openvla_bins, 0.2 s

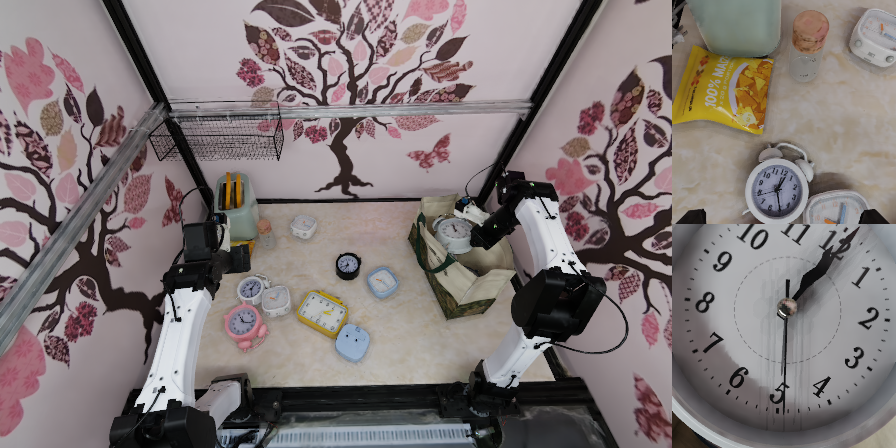R 403 55 827, -12 49 86, 80 -47 38, 5. L -278 84 767, -5 -6 100, 100 -7 5, 70. Camera 891, -1 -64 -77

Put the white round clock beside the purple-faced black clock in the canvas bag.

128 133 142 124 127 125 0 128 128 128 128 128 128 198
